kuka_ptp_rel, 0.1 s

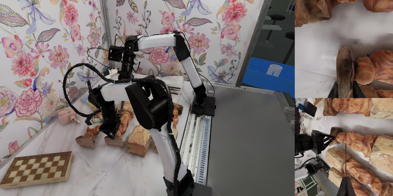R joints 22 120 115 -73 -39 15, 370 -40 194, -8 64 -77, 18 -75 -64, 1. L joints -24 115 90 -65 1 -33, 345 150 74, 0 -1 -100, 15 -99 1, 23. Camera 11 595 675, 28 -75 -59, -94 -34 -1

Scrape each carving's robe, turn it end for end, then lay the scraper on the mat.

R: PTP_REL {A1 0.61, A2 0.88, A3 0.94, A4 0.12, A5 0.04, A6 0.21}
R: GRIP(0.0)
L: GRIP(0.0)
